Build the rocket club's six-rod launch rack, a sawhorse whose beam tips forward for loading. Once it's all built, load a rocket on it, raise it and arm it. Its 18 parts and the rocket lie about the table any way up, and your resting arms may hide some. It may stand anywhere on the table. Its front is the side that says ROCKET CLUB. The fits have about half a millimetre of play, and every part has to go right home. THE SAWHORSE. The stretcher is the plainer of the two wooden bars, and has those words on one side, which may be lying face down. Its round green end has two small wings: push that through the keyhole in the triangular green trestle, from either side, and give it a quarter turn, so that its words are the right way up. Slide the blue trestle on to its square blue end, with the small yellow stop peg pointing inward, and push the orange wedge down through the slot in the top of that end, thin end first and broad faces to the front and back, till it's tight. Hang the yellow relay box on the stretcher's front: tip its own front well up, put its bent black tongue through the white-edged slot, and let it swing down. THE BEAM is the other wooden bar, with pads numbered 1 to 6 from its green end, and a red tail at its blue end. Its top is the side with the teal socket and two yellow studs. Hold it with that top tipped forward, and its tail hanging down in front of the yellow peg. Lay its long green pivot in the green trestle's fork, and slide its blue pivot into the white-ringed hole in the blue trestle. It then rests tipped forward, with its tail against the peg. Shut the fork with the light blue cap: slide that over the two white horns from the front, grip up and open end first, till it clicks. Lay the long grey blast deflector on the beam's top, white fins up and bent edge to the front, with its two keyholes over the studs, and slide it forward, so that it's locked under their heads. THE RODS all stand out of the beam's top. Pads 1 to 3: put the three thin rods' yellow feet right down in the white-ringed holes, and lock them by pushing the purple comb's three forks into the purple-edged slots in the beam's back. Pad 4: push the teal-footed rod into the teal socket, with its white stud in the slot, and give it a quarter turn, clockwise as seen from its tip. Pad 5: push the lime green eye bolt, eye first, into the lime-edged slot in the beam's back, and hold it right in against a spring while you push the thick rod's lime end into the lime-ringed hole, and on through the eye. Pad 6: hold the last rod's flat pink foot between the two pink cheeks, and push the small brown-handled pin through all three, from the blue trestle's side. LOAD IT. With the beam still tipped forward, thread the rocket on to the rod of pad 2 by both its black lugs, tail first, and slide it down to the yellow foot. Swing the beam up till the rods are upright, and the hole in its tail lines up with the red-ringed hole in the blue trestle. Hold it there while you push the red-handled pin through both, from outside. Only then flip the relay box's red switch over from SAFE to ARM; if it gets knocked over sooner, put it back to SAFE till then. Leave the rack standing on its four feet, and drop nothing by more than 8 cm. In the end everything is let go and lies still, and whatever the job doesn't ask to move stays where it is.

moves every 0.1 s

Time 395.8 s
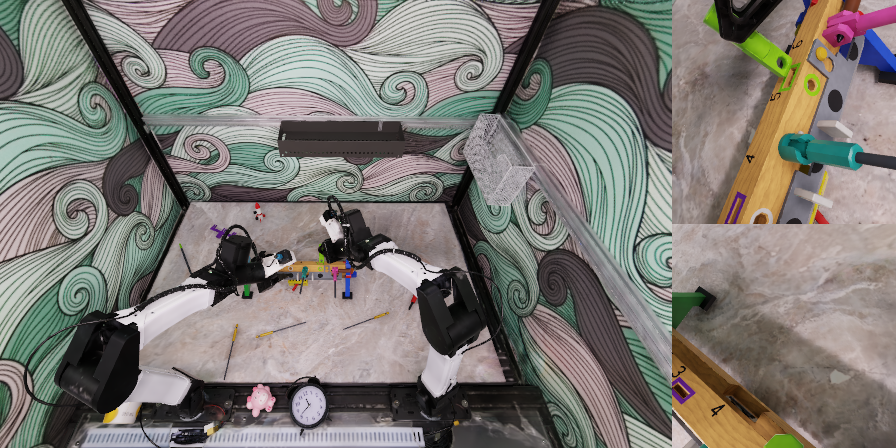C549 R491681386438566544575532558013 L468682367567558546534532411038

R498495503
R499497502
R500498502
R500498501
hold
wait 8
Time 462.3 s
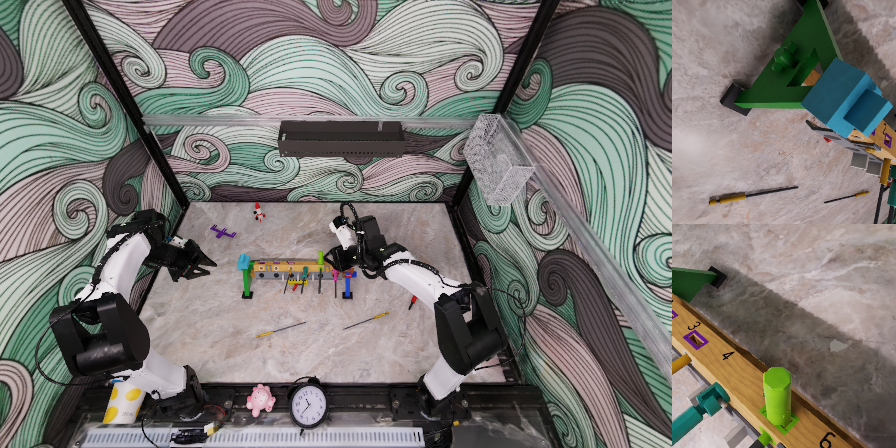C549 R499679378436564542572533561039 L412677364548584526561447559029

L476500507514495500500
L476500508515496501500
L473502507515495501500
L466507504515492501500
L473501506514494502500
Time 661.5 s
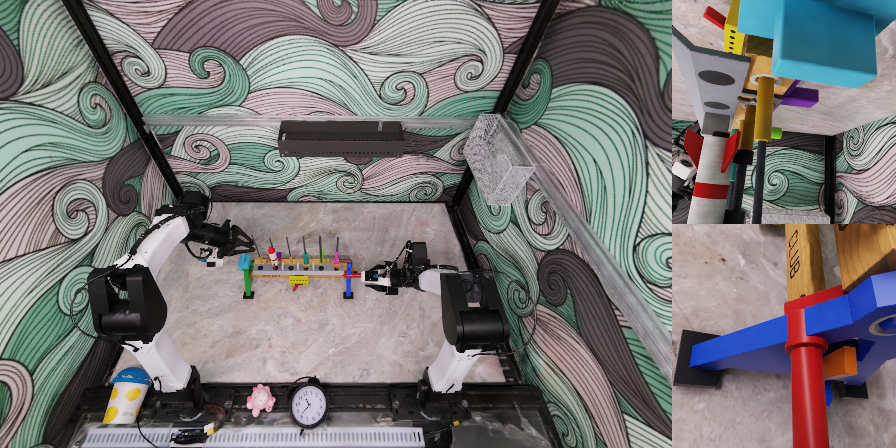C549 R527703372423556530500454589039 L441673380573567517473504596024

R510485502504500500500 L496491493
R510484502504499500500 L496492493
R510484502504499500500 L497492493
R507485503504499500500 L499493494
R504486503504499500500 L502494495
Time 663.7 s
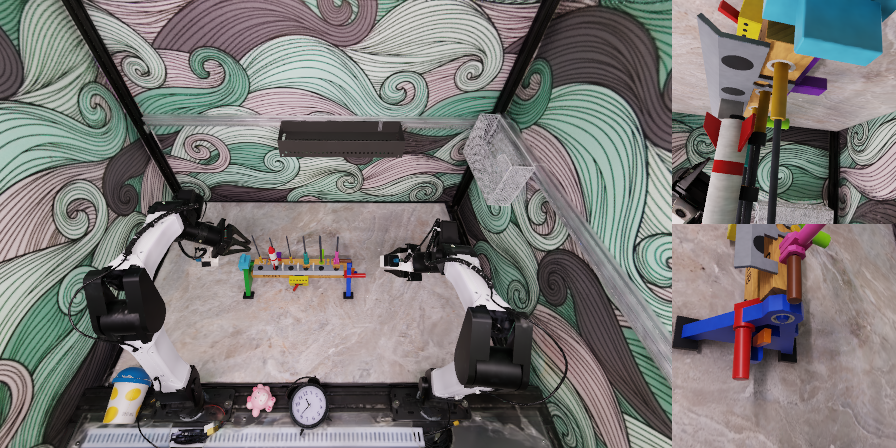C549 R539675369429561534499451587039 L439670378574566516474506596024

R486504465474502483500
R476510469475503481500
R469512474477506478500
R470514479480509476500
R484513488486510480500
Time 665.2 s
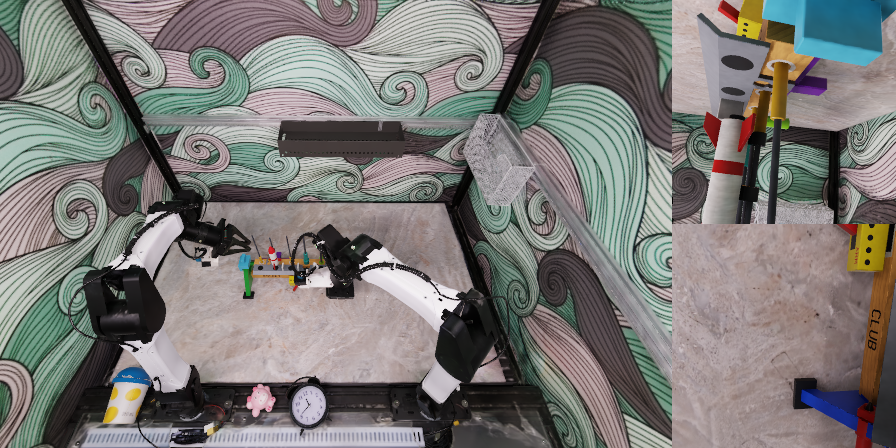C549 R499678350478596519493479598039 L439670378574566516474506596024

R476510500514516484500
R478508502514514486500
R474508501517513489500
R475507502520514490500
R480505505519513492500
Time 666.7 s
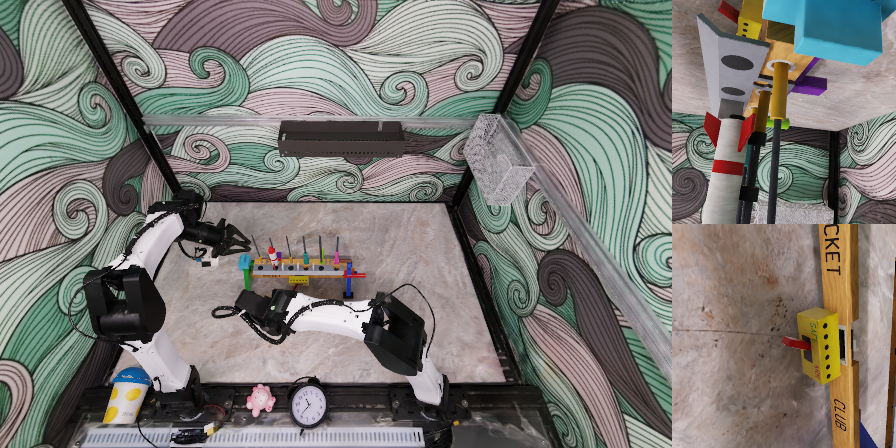C549 R466692348495575566512435575017 L439670378574566516474506596024

R491533532514505501492
R495529527512504499500
R497525525511504498486
R497520522510503499486
R497520520510503499500
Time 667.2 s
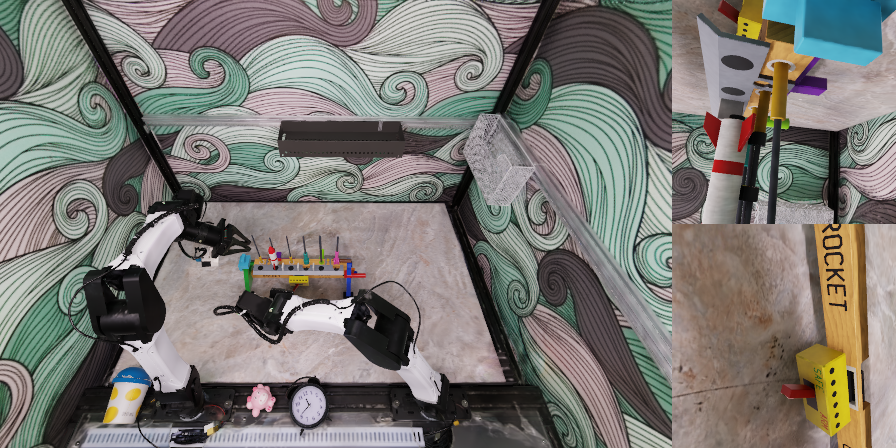C549 R462700355495571571515431570000 L439670378574566516474506596024

R500521519509503498500
R502520517508503497500
R503518514508503496500
R504516513507504496500
R504515512507503496500
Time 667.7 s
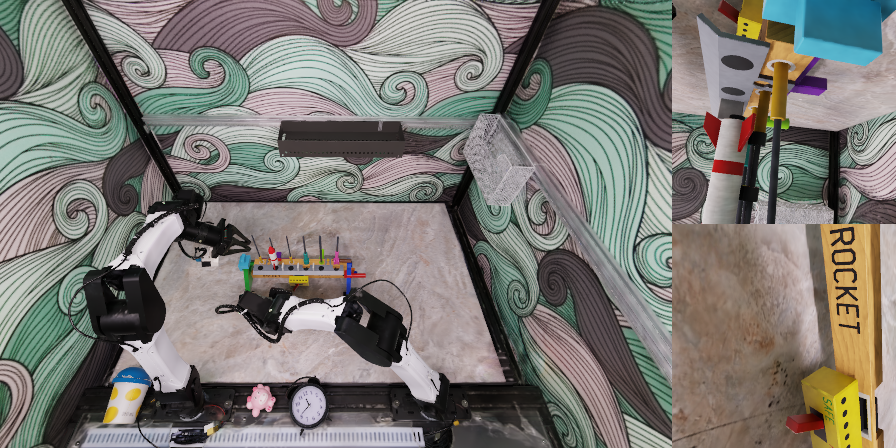C549 R460705358495569573516429568000 L439670378574566516474506596024

R503514512507503497500
R502511513508503498500
R503510512507504498500
R504509510507504497500
R505507508506503497500
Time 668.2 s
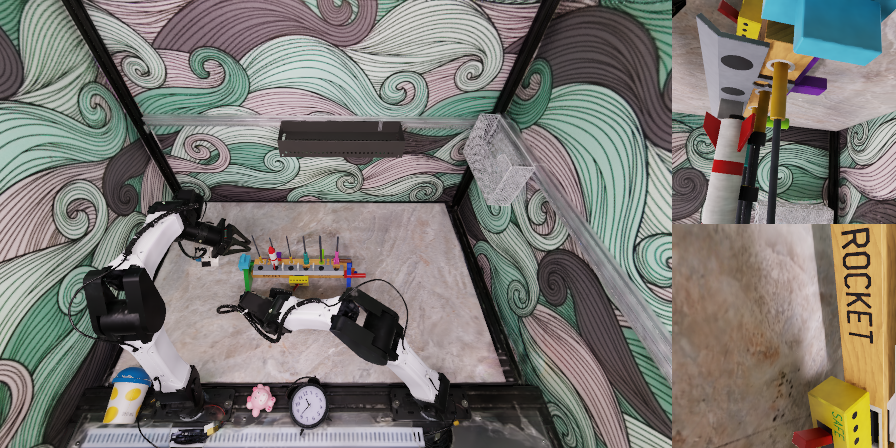C549 R460708360496568573516428568000 L439670378574566516474506596024

R504505508506503497500
R504504508506503498500
R504504508506503498500
R504504506505503498500
R504503505504502498500
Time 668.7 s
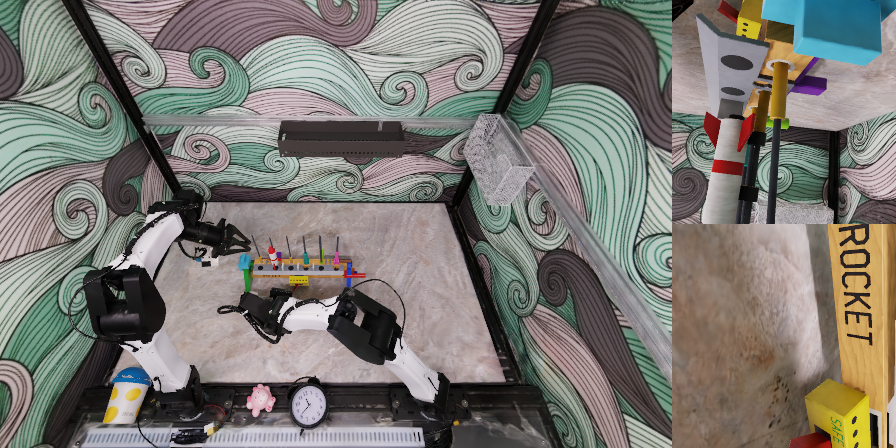C549 R460709361498565576516425565000 L439670378574566516474506596024

R503501502503501498500
R502499501
hold
R501502499
R501502498
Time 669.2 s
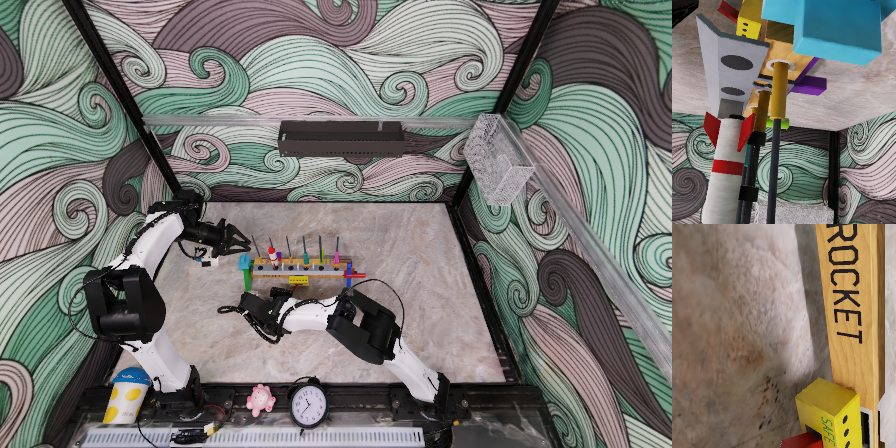C549 R461709362499563578516423562000 L439670378574566516474506596024

R501502498
R501502498
R501502498
R501502499
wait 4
R500503504
R500506508
R501509512
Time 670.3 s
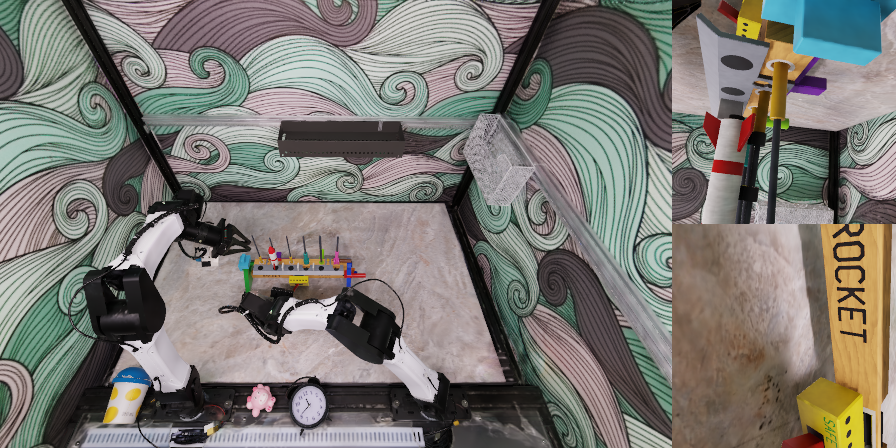C549 R461709363499563578515423562000 L439670378574566516474506596024

R501511515499501501500
R500512515
R498511515
R495505510
R493500506500499503500
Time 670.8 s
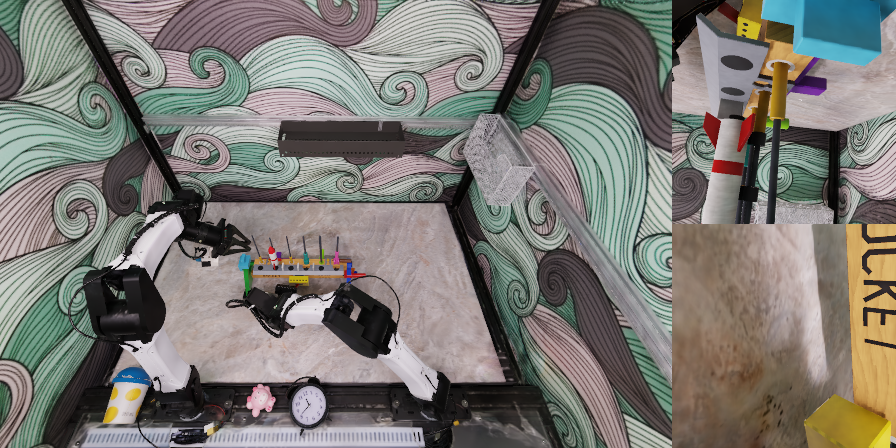C549 R463714368502564577515424563000 L439670378574566516474506596024

R492497504501499503500
R493497503501499503500
R498497503
R502498502
R508499501
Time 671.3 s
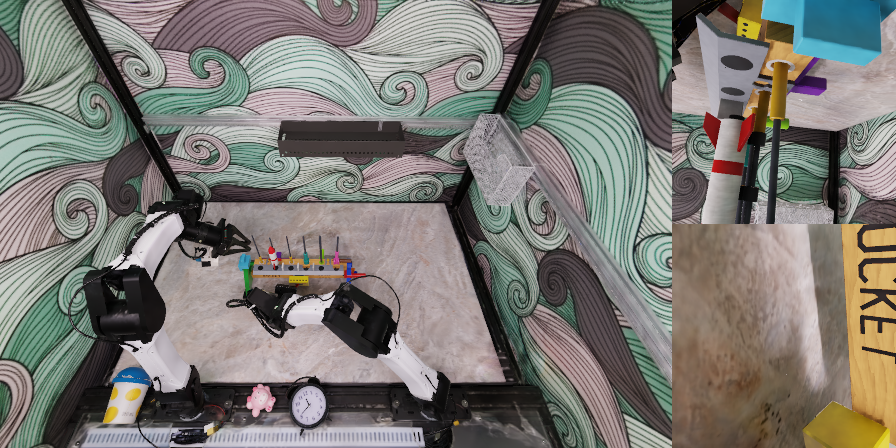C549 R463714368500563578515423562000 L439670378574566516474506596024

R511498501
R511493502
R511488503500501503500
R510488504
R510489504
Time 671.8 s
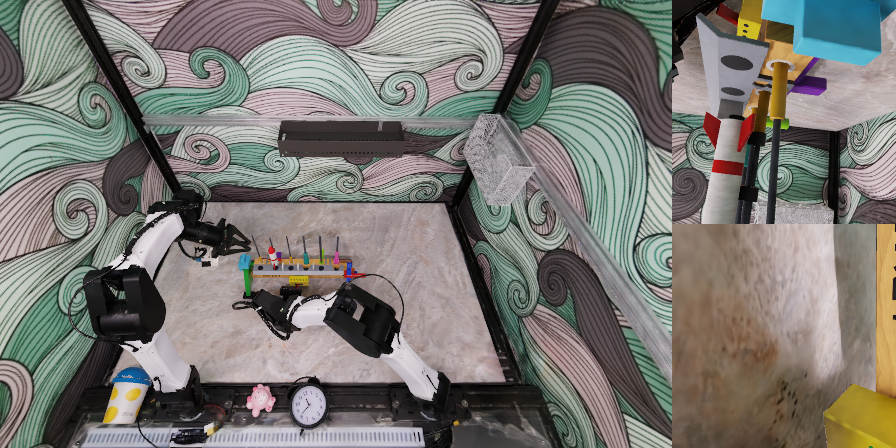C549 R466717367500564577515424563000 L439670378574566516474506596024

R510489505
R510489505
R511489506
R512490507
R511490507
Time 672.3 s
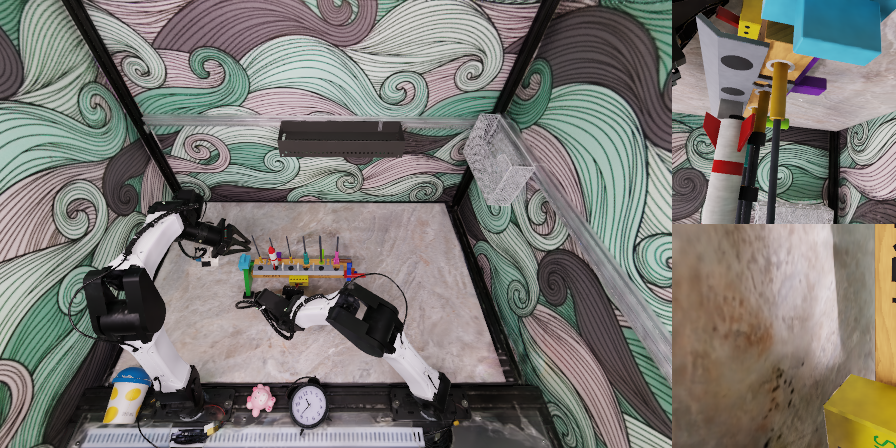C549 R468717368499564577515424563000 L439670378574566516474506596024

R509490507
R509490507
R509490506
R509490506
R509490507
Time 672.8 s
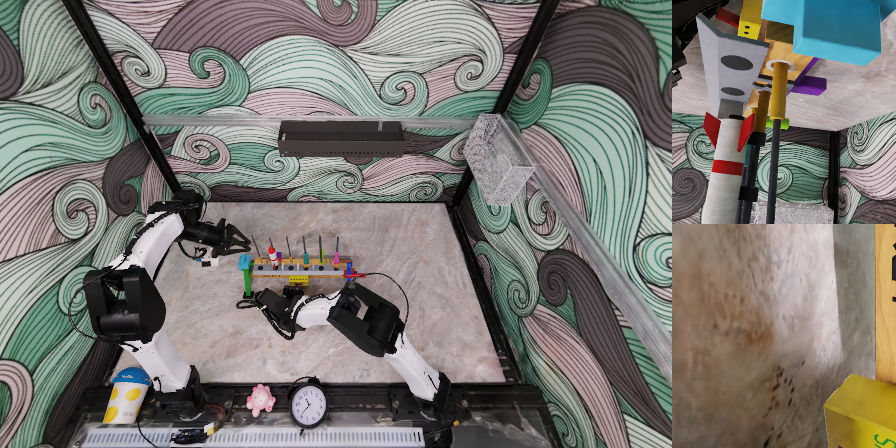C549 R468717368498564577515424564000 L439670378574566516474506596024

R509490506
R508490507502502500500
R506490507503502500500
R503490507503502500500
R500490506504502501500
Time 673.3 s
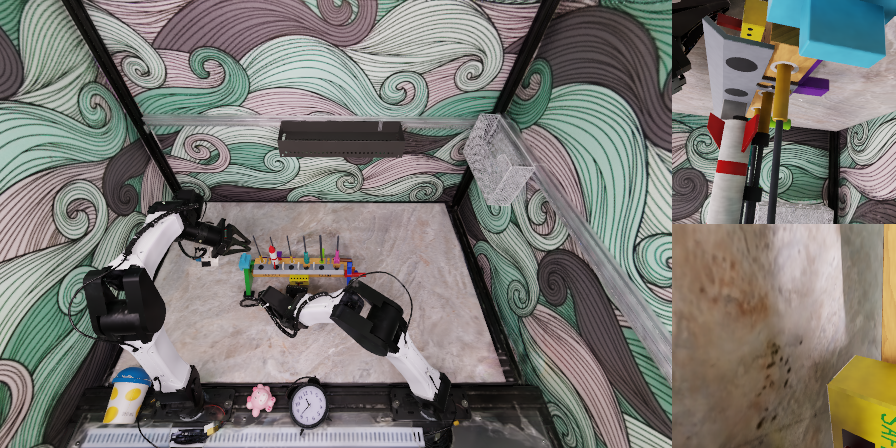C549 R471717368499566575514426566000 L439670378574566516474506596024

R498491505504502502500
R497490505504501502500
R497491505504501502500
R497491505504501502500
R497492504503501502500
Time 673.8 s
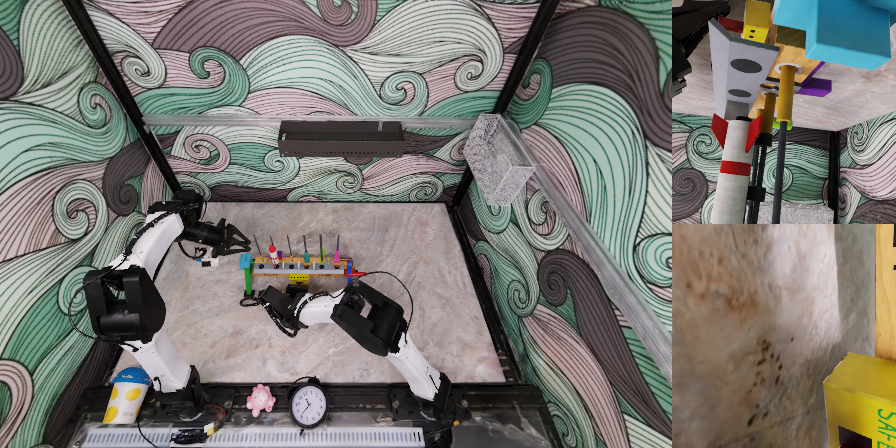C549 R471716368500565576514425565000 L439670378574566516474506596024

R496494504503501502500
R496496503
R496497502
R496498501
R496499500
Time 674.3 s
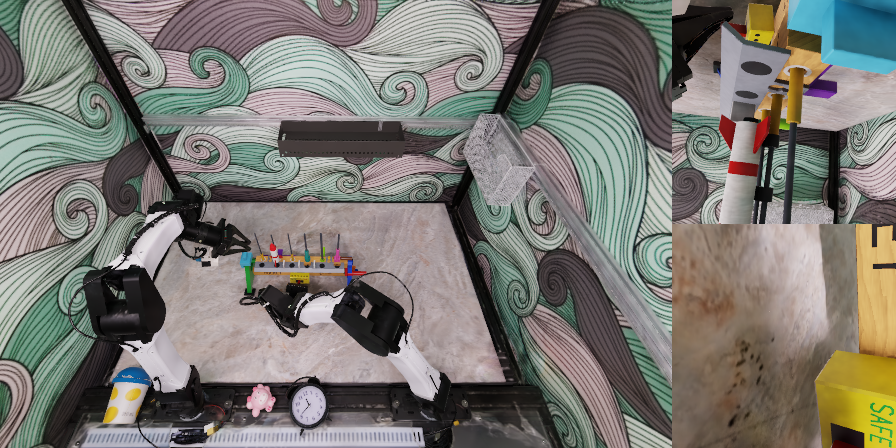C549 R471715369500563577515423563000 L439670378574566516474506596024

R496500500
R496500500
R497500500
R497501499
R499503498
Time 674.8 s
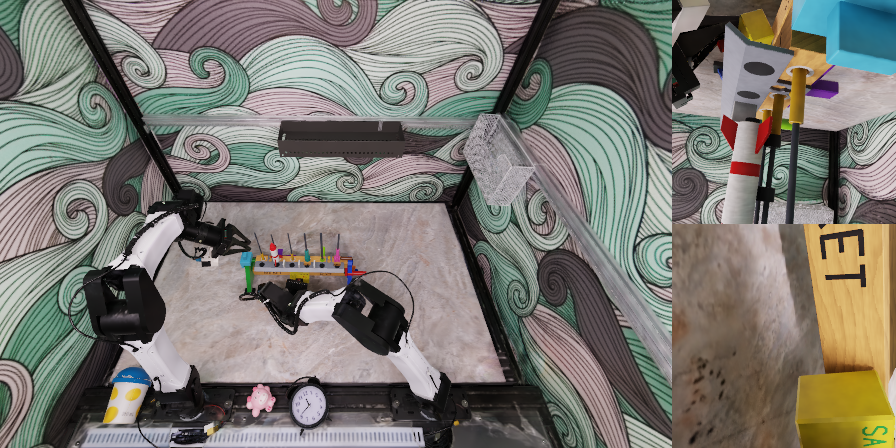C549 R471712372501560580519422559000 L439670378574566516474506596024

R498509491496497499500
R498511488495497498500
R492511485495496498500
R487512483495496498500
R488511485495496498500
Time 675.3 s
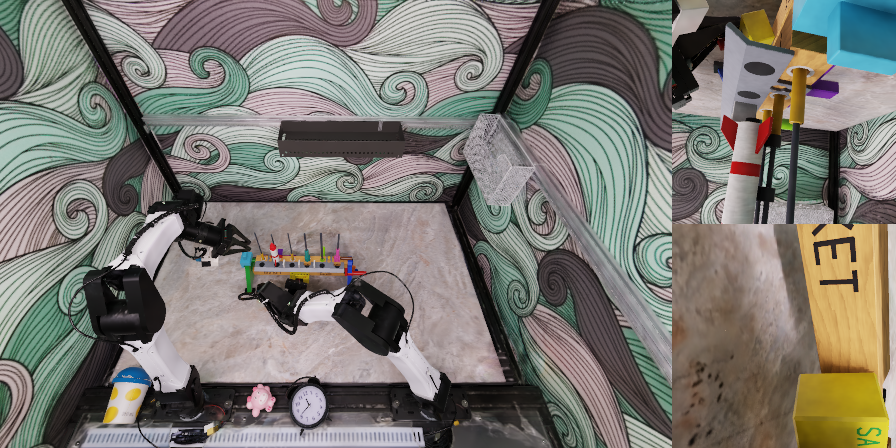C549 R469711371500560580519422559000 L439670378574566516474506596024

R490512488495497498500
R497515490495498497500
R500517491495498496500
R500512484495498496500
R500507478495497496500
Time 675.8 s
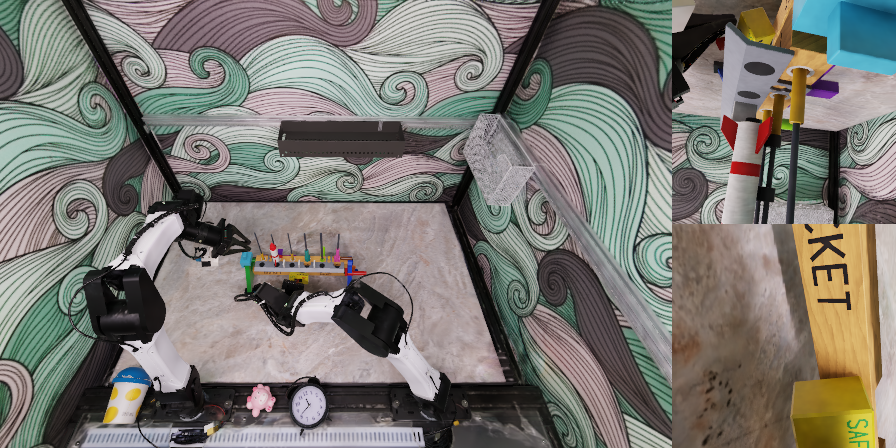C549 R468710370499560580520422559000 L439670378574566516474506596024

R500500473495498496500
R501493471496498497500
R503492479497499498500
R504494487
R507502493498500497500
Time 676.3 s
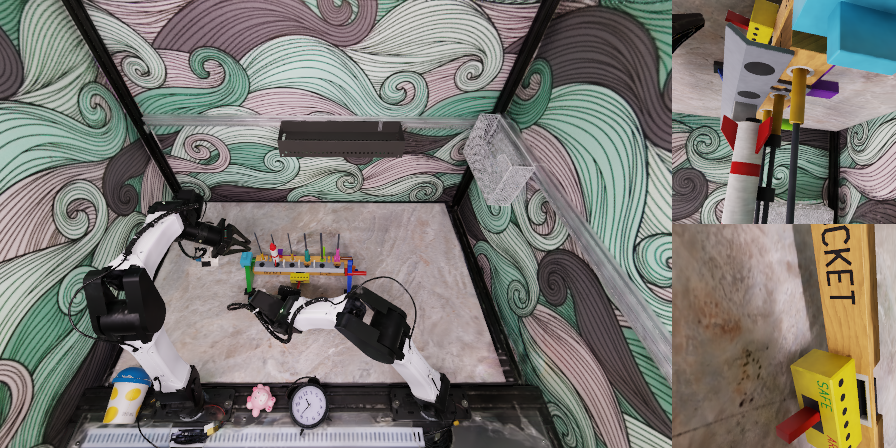C549 R466707363497562578519423562000 L439670378574566516474506596025

R507507494498500496500
R507507494498500496500
R506506495498500497500
R506506495498499497500
R504505496
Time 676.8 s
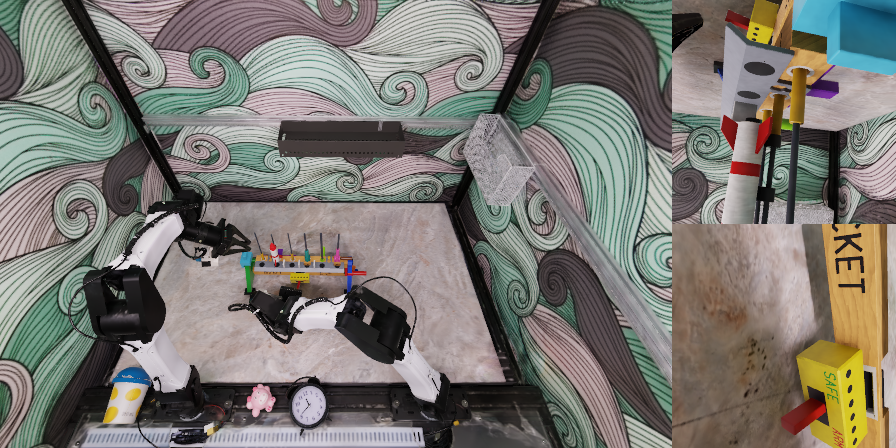C549 R468709362499563577517424562000 L439670378574566516474506596025

R503503496
R499500498
R498499499
hold
hold
hold
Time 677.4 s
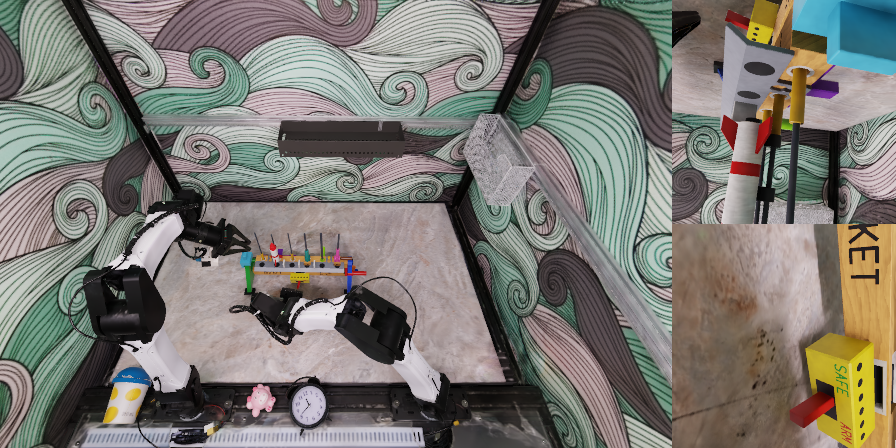C549 R468709362500564577516424563000 L439670378574566516474506596025

hold
hold
hold
hold
R497501503500501500500
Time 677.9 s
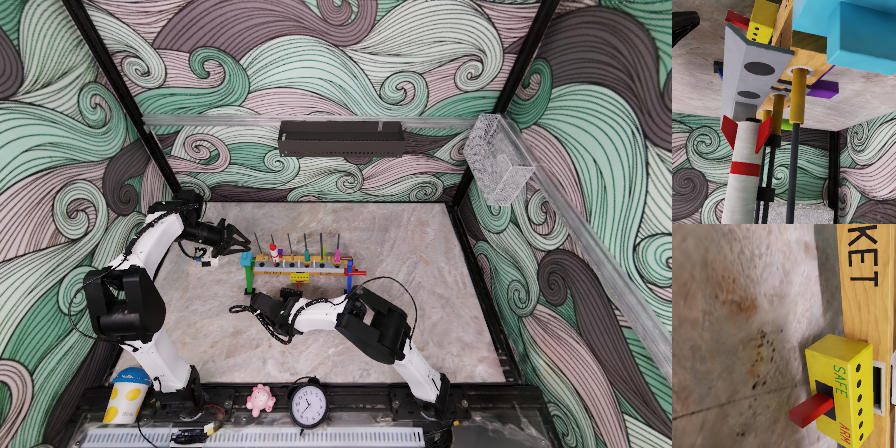C549 R468709362499564577516424563000 L439670378574566516474506596025

R496501505
R494501508500502500500
R493501510
R493504511500503500500
R496510510500503498500
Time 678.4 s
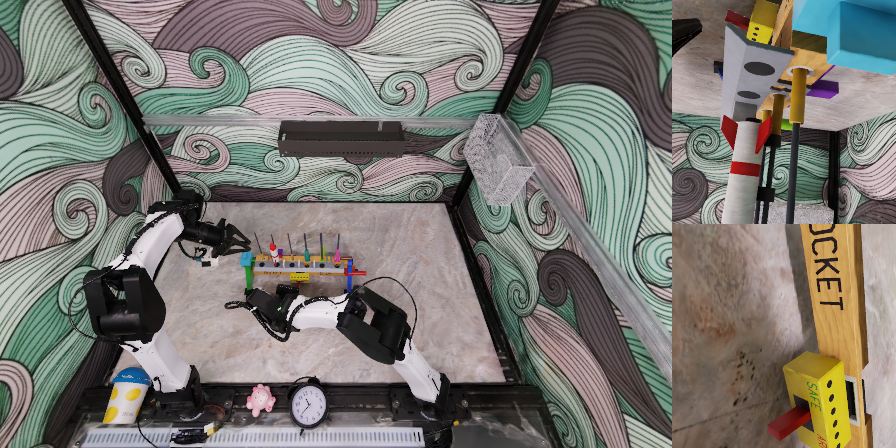C549 R465705363497563578518424562000 L439670378574566516474506596025

R500515507499503497500
R503517505499503497500
R504515505499503497500
R503514505499503497500
R503514505499503497500
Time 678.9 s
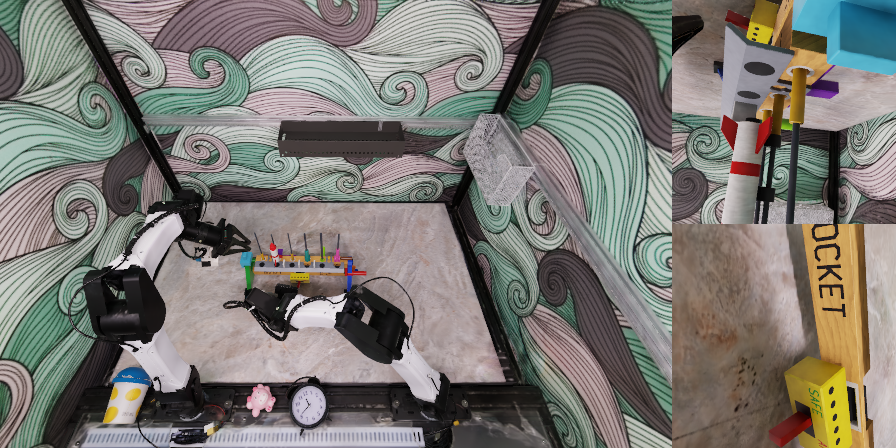C549 R464706363498563577518424563000 L439670378574566516474506596025

R503514505499503498500
R504512504500502498500
R503507503
R501501502
hold
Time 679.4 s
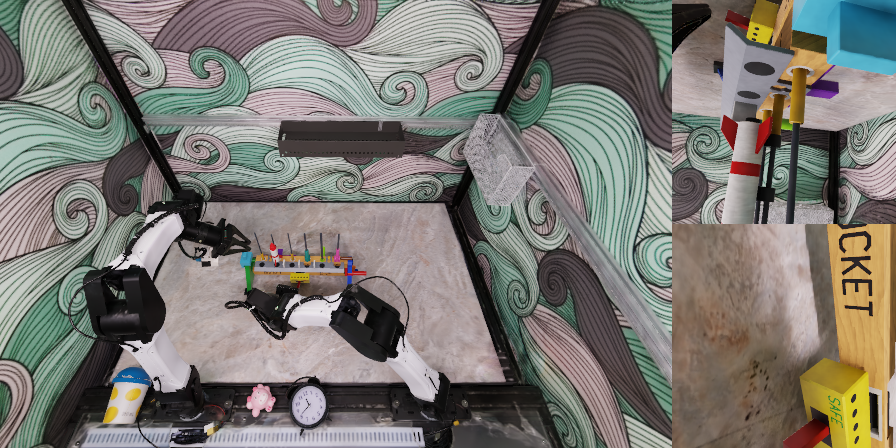C549 R465709364500564577517424563000 L439670378574566516474506596025

hold
hold
hold
hold
hold
R499505507
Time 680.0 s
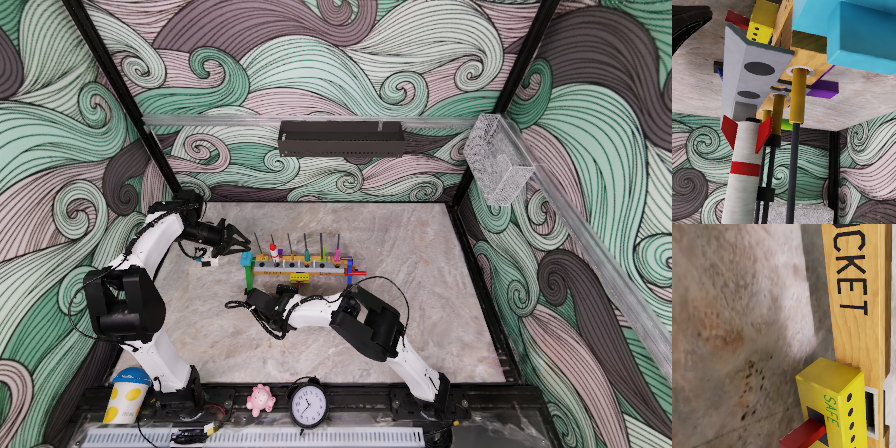C549 R465709365501563577518424562000 L439670378574566516474506596025

R499509513
R500513518
R499513520
R496507514
R493502507
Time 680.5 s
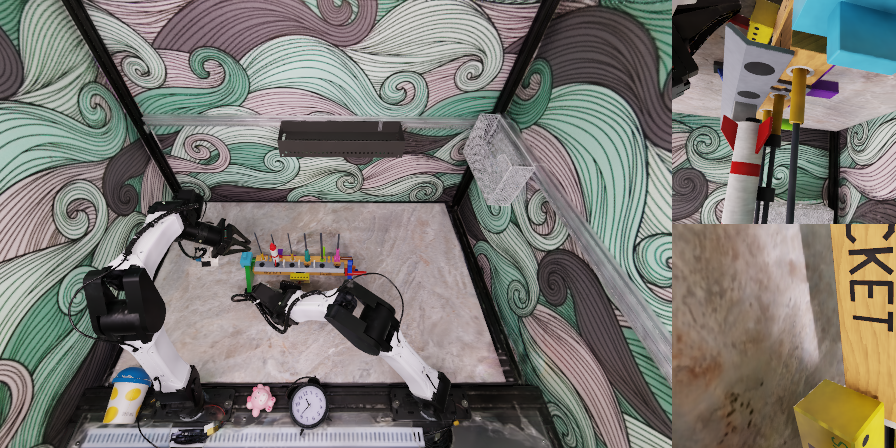C549 R466714371503563578518423561000 L439670378574566516474506596025

R493500501499497501500
R493499499499497501500
R494500499
R498501498
R503501498
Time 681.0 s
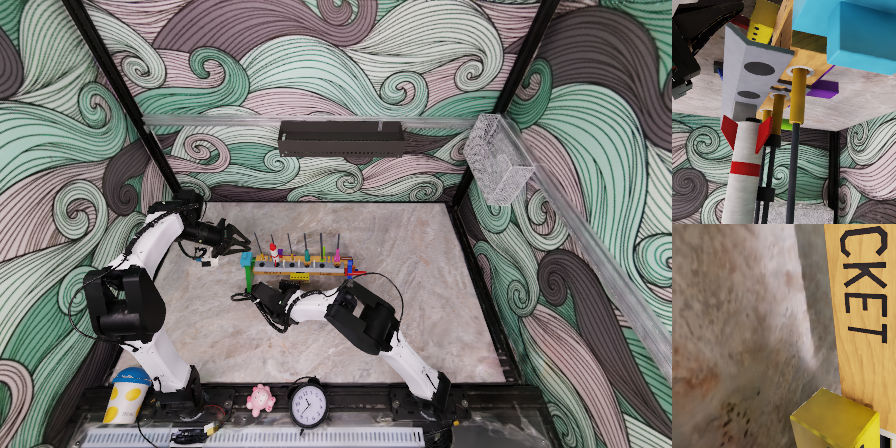C549 R465714372502562578518423561000 L439670378574566516474506596025

R507502498
R512502498
R510498499
R510494500
R510492501
